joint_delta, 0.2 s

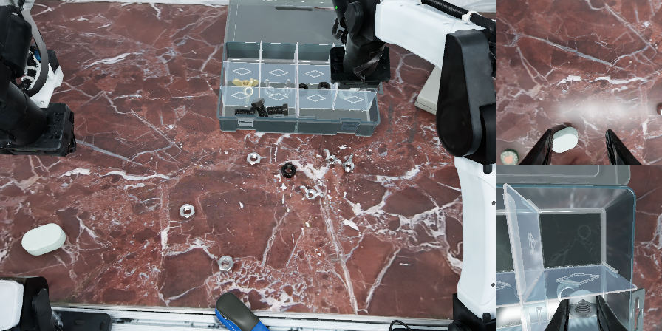R joints 18 130 104 -48 10 16, 485 -181 40, 30 -9 -95, -1 -100 9, 23. L joints 1 69 56 -61 1 1, 247 305 142, 28 0 -96, 0 -100 0, 49. Camera -124 -5 708, 53 3 -85, 5 -100 0

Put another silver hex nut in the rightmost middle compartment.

R500500503499502503489 L500500500500500500501
